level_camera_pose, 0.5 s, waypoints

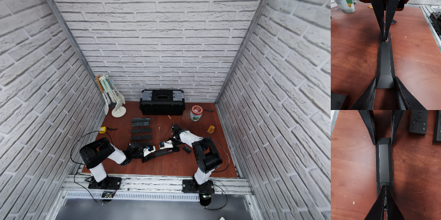R 21 897 344, -47 88 -10, -21 -1 98, 3. L -96 919 315, 82 54 20, 24 0 -97, 40. Camera 932, 0 77 64, 100 1 0
R505724336453588490479499598003 L476730329582554520524500403040

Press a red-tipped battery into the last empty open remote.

R506726334457590488476502597003 L476730329582554520524500403030
